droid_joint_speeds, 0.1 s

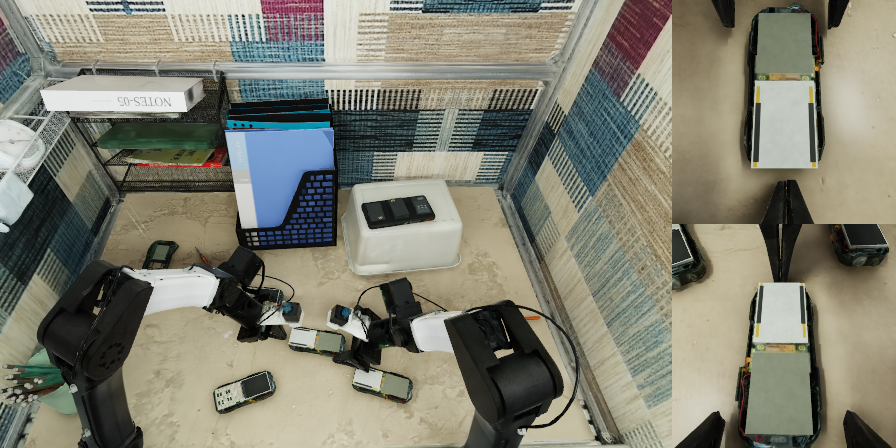R joints 23 103 41 2 -43 -49, 273 -65 22, 7 77 -64, 99 -10 -1, 79. L joints -25 108 58 -26 35 68, 283 71 18, -7 -59 -80, -99 10 1, 0. Camera -101 -67 879, 64 3 -77, 6 -100 1

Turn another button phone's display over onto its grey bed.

[0.00, 0.00, 0.00, 0.00, 0.00, 0.00, 0.51, 0.00, 0.00, 0.00, 0.00, 0.00, 0.00, 1.00]
